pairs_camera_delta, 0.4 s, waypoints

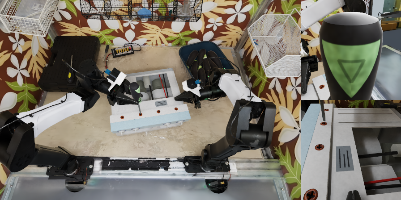R 118 -5 748, -93 21 30, -5 -89 45, 0. L -46 -5 610, 91 37 -18, -41 79 -45, 29. Camera 834, 1 -48 -88

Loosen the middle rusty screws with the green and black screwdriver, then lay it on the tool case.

R: position x=+4 y=+14 z=+12 rotation rx=-1.5 ry=+2.9 rz=-2.7 | L: position x=-2 y=+12 z=+14 rotation rx=-0.3 ry=+1.0 rz=+2.3 grip=-29
